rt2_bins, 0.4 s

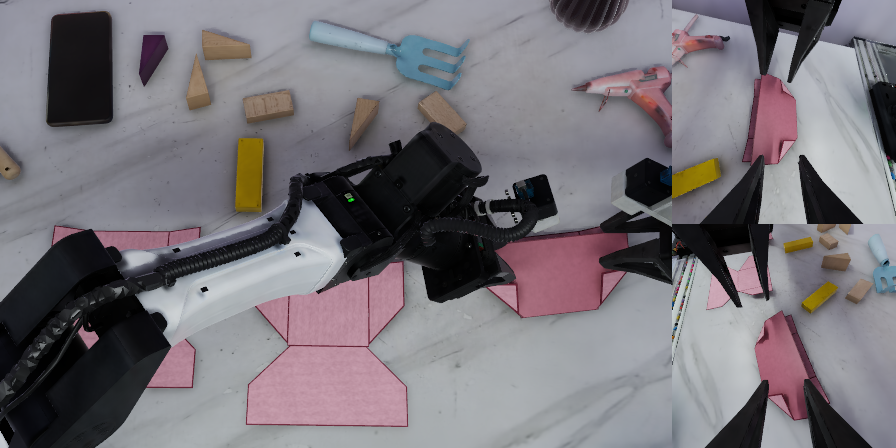R 291 -310 88, 9 73 -68, 98 -20 -9, 35. L 270 -185 95, 1 -74 -67, -99 -12 11, 36. Camera -3 -1 850, 38 -2 -92, -1 -100 2

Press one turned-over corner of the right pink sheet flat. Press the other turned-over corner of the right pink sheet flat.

0 127 121 122 127 128 124 158 132 120 127 127 127 129 158
